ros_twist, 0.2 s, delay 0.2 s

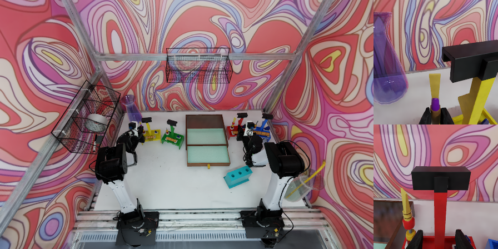R 483 -288 136, 100 5 0, 5 -100 0, 34. L 481 349 132, 98 -19 -7, -19 -98 0, 9. Camera -122 58 885, 64 0 -77, -1 -100 -1

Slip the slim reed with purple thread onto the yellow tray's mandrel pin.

right_twist: {linear: {x: 0.000, y: 0.000, z: 0.000}, angular: {x: 0.00, y: 0.00, z: 0.00}}
right_gripper: {position: 0.034}
left_twist: {linear: {x: 0.000, y: 0.000, z: -0.015}, angular: {x: 0.00, y: 0.00, z: 0.00}}
left_gripper: {position: 0.004}
